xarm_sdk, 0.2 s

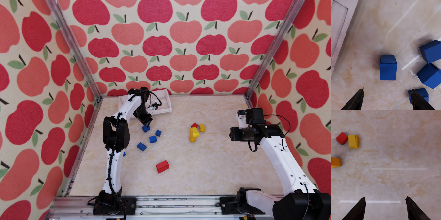R 283 -309 182, 47 -1 -88, -2 -100 0, 59. L 445 192 84, 1 -2 -100, -74 -67 0, 68. Camera -126 43 883, 64 2 -77, 0 -100 -2
right.set_servo_cartesian([283.4, -308.7, 182.2, -179.9, -27.8, -1.0])
right.set_gripper_position(533)
left.set_servo_cartesian([444.6, 192.5, 83.7, 179.7, -1.1, -47.9])
left.set_gripper_position(614)

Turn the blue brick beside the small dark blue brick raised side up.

right.set_servo_cartesian([286.2, -307.9, 186.2, -179.4, -29.1, -1.3])
right.set_gripper_position(539)
left.set_servo_cartesian([444.2, 192.4, 84.4, 179.6, -1.5, -47.7])
left.set_gripper_position(619)
